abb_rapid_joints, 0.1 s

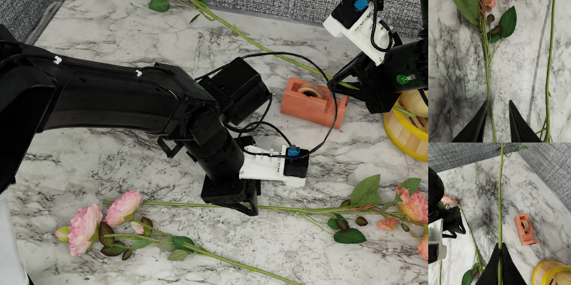R joints 19 108 91 -40 -37 -38, 405 -52 191, 21 70 -68, 94 -34 -6, 4. L joints -36 102 62 -32 22 46, 263 36 59, 1 -46 -89, -100 -7 2, 31. Camera -116 -6 711, 58 15 -80, 26 -97 0
T_ROB_R: MoveAbsJ [18.6,108.1,91.0,-40.0,-36.8,-38.2], vmax, fine, tool0;
T_ROB_R: g_MoveTo 3.8;
T_ROB_L: MoveAbsJ [-36.4,102.1,61.7,-31.8,21.6,46.0], vmax, fine, tool0;
T_ROB_L: g_MoveTo 31.0;

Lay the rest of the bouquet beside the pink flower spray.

T_ROB_R: MoveAbsJ [17.5,113.8,89.9,-39.5,-40.4,-48.9], vmax, fine, tool0;
T_ROB_R: g_MoveTo 0.0;
T_ROB_L: MoveAbsJ [-37.5,94.0,64.4,-34.1,19.5,41.2], vmax, fine, tool0;
T_ROB_L: g_MoveTo 31.2;
